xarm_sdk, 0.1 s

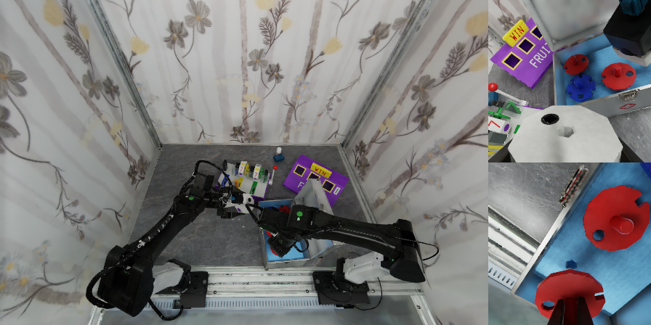R 96 -63 152, 4 7 -100, 62 -78 -3, 12. L 238 73 206, 14 -87 -48, -93 5 -37, 75. Camera -127 73 901, 63 -1 -77, -1 -100 1
right.set_servo_cartesian([96.2, -63.0, 151.5, -178.2, -4.3, 38.5])
right.set_gripper_position(109)
left.set_servo_cartesian([237.7, 73.3, 206.4, -142.4, -52.9, -124.8])
left.set_gripper_position(656)

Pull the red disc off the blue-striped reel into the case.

right.set_servo_cartesian([98.3, -60.0, 148.1, -178.4, -3.9, 38.0])
right.set_gripper_position(0)
left.set_servo_cartesian([237.9, 73.2, 206.3, -142.4, -52.9, -124.8])
left.set_gripper_position(300)
